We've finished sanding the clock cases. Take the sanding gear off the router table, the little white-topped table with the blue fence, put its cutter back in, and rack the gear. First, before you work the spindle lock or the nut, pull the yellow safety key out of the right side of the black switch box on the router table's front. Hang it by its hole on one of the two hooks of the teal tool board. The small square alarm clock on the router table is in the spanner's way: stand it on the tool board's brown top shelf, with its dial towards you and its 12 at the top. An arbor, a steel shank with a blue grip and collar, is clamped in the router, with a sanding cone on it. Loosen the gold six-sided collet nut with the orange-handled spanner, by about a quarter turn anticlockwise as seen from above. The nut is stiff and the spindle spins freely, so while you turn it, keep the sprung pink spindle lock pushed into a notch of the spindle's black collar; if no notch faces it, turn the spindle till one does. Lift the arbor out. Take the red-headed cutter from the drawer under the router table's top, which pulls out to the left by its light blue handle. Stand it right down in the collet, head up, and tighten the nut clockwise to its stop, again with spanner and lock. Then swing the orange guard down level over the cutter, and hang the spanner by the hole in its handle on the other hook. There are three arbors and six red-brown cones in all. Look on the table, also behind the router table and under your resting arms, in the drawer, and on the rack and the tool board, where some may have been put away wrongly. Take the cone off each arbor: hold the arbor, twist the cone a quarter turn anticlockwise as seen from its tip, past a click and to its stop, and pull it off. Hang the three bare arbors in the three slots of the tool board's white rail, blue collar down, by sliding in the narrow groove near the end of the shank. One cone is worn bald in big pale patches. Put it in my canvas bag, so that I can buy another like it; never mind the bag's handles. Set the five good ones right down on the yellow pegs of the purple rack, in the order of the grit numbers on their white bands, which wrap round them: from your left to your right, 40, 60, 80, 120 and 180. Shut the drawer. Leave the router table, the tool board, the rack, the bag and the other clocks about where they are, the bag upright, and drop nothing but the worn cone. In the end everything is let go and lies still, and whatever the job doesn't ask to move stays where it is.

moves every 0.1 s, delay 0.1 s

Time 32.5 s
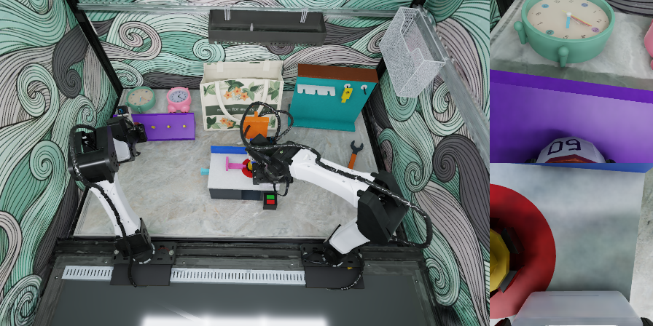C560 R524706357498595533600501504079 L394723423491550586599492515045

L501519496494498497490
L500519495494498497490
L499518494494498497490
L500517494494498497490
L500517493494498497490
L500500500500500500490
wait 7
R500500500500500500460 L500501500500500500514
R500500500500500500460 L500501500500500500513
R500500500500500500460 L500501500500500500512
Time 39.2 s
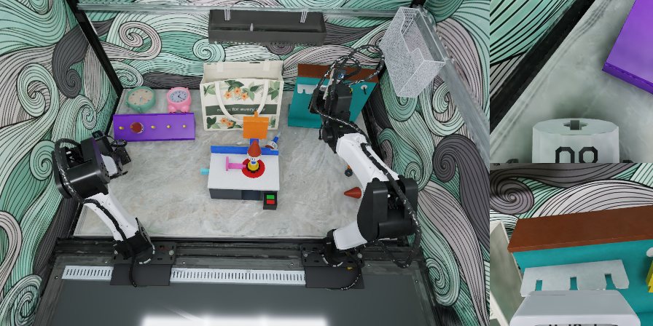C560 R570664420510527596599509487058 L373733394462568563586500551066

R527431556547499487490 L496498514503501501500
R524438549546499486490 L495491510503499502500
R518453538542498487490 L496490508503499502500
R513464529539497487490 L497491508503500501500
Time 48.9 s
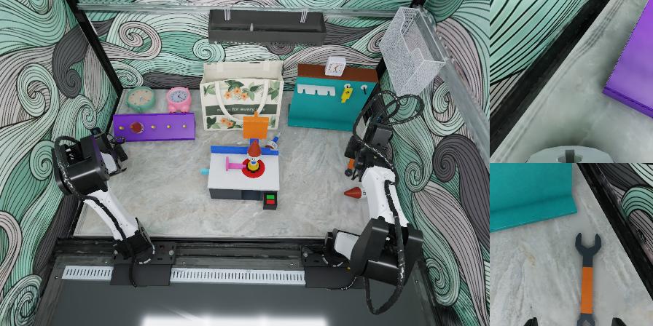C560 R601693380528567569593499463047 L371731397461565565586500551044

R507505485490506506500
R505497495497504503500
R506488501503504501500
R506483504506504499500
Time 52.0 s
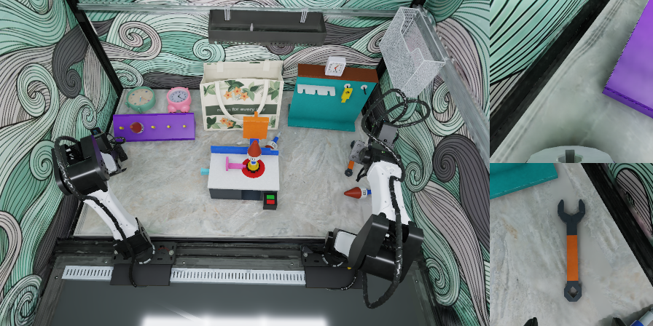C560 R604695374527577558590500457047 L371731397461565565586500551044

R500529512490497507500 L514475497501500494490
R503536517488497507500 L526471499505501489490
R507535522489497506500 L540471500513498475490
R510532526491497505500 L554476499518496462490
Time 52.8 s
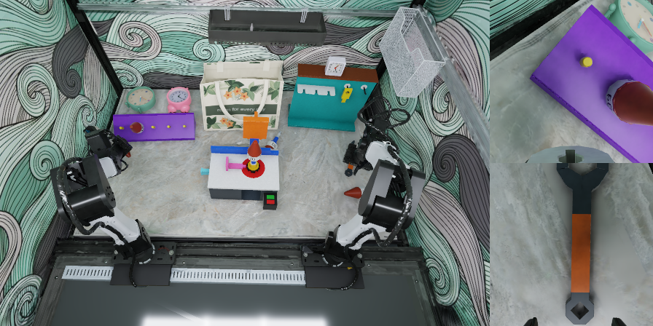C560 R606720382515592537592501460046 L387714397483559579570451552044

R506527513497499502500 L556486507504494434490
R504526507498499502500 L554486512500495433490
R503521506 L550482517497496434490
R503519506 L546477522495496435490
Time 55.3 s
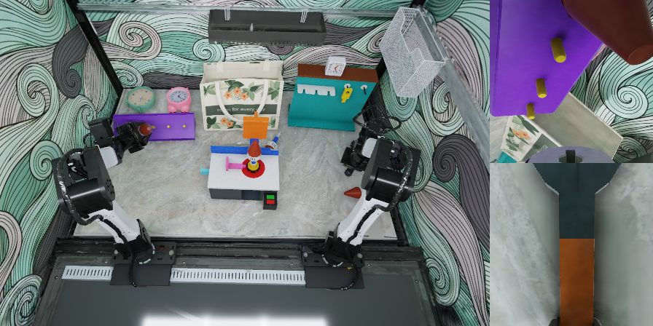C560 R609735386514594530591500458019 L411705406536546581459429558044

R498499502501499500484 L454529446477476539490
R499499501501499500484 L446529438471476546490
R499499501501499500484 L441531432465476550490
L438527430460479553490
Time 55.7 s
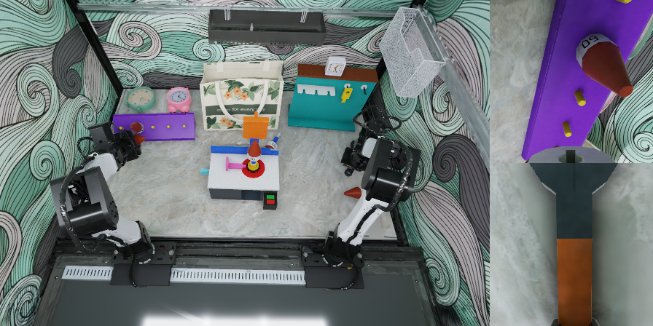C560 R609735386514594530591500458017 L401708395502565576471428563044

L436519429457481554490
L438518428451486554490
L441513430447489553490
L450513438447494548490
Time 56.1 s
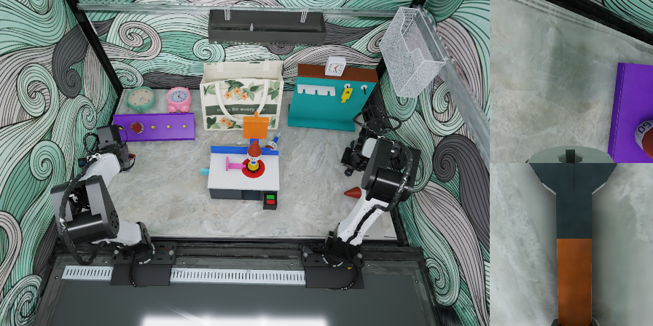C560 R609735386514594530591500458017 L387714378459580544490448585044

L457514443447497543490
L468510457457499533490
L476506471467501526490
L484509483481500518490
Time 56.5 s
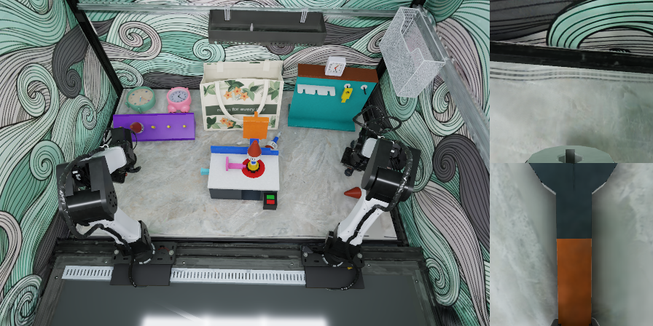C560 R609735387514594530591500458018 L379722367433574509500488599044

L489516488490500512490
L492519490494499508490
L494521488494499506490
L495513488494499506490
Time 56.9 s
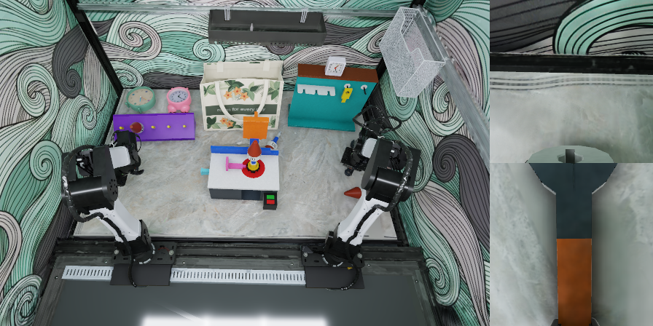C560 R609735387514594531591500458018 L377727366429570505502495600044

L495506487494499506490
L495501486494499506490
L495501485494499506490
L495501484493499506490
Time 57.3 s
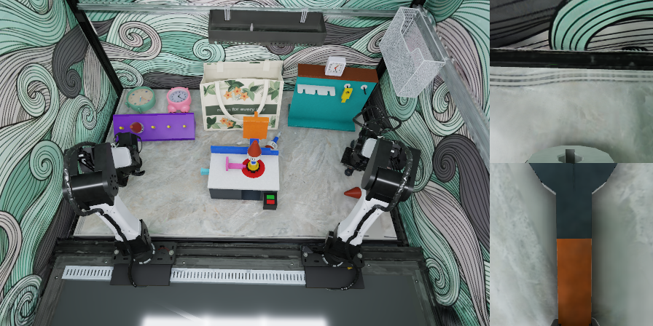C560 R609735387514594531591500458018 L377729367429570505502494600044

L495501483493499506490
L496500485493499505490
L496499490495499504490
L497499494497499503490
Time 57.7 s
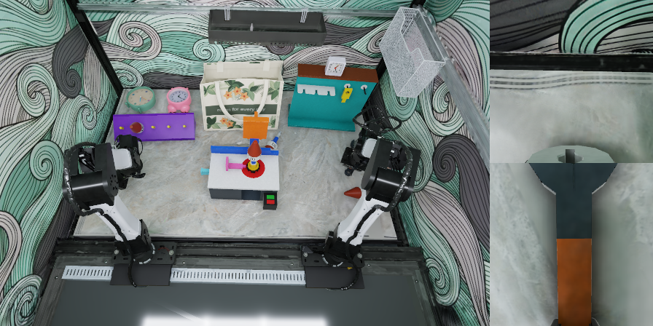C560 R609735387515594531591500458018 L376730365427568503501497600044

L499500496497500502490
L500501496
L501501498
hold
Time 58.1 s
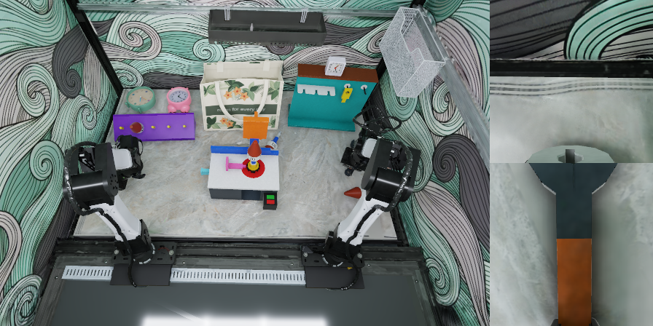C560 R609735387515594531591500458018 L376729364425566501501500600044

hold
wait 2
L500503502501500499490
L500506502
L500508502502499499490
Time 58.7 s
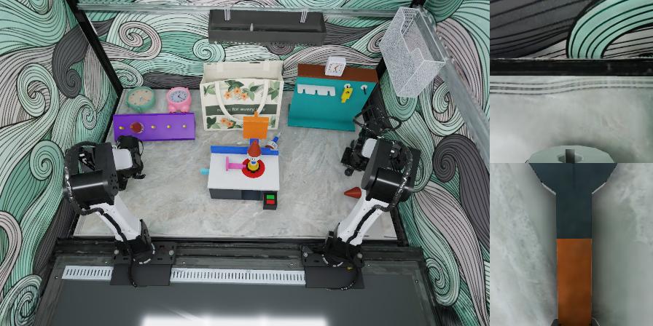C560 R609735387515594531591500458018 L376730363425566500501501600044

L500509502
L500509503503499499490
L500509503503499499490
L500500500500500500490
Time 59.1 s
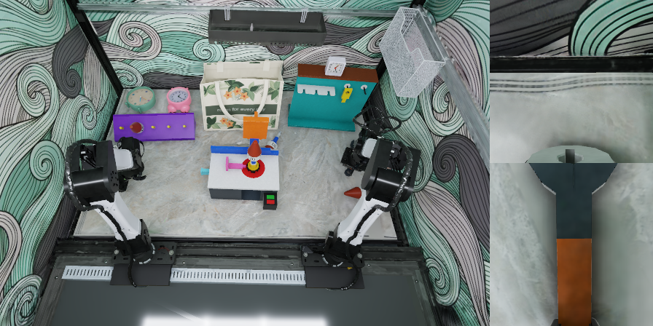C560 R609735387514594531591500458018 L376731363425566499501503600044

L500500500500500500490
hold
hold
R501489501 L500500501501500500532
R500477501502500499490 L500500501501500500532
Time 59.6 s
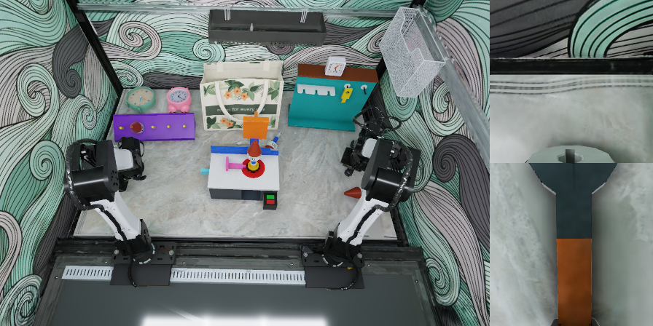C560 R609735386514594530591500458018 L375731363424565499501503600045

R501470502 L500500501501500500528
R502466505503500498490
R503472508503500499490
R503478508
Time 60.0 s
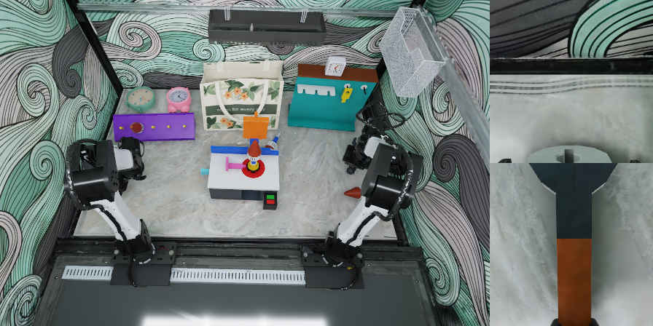C560 R609728385515594531591500458018 L375731363424565499501503600074

R502493505500500500490 L497489501503499511500
R502503503498500501490 L494477502505497523500
R502504504 L495479503507497533500
R502503505 L496485504509497538500
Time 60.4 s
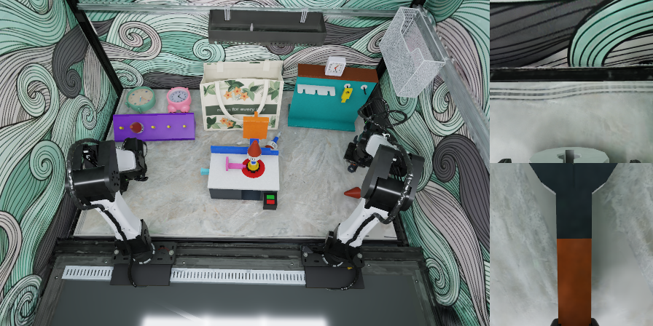C560 R608726385514594531591500458018 L376729363417556500502502600074

R502502506 L497500499506497532500
R503502506 L497506498504498524500
R503502507 L496500502506498515500
R503502507 L497494504507498509500
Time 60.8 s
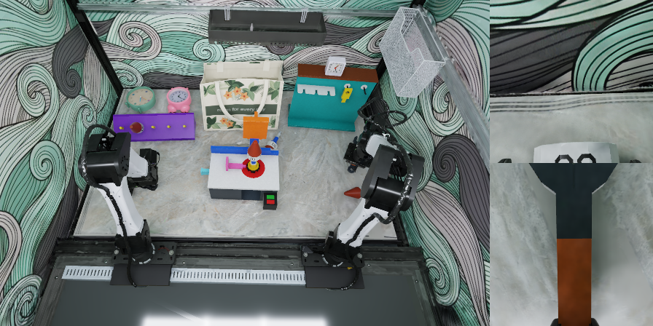C560 R608726385514594530591500458018 L376732362405531500502505600074

R502502506 L498493505505499505500
R502502504 L499495503503499503500
R501501502 L499497502
R501500502 L500498502
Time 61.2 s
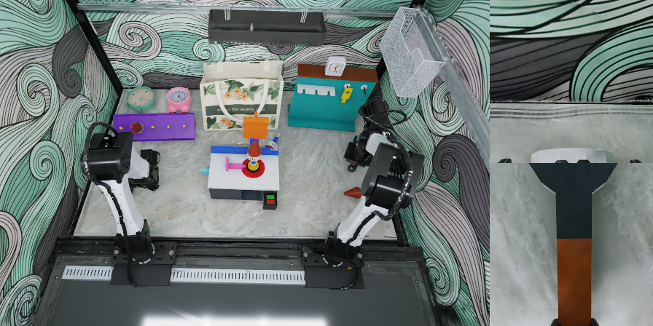C560 R609726386514594530591500458018 L375731362403526501501500600074

L500499502
hold
L500500502
L500499502
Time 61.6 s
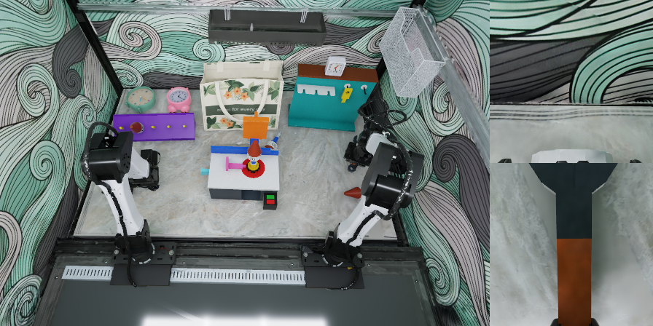C560 R609726386514594530591500458018 L375731362403525500501500600074

hold
hold
hold
hold
L500500500500500500460
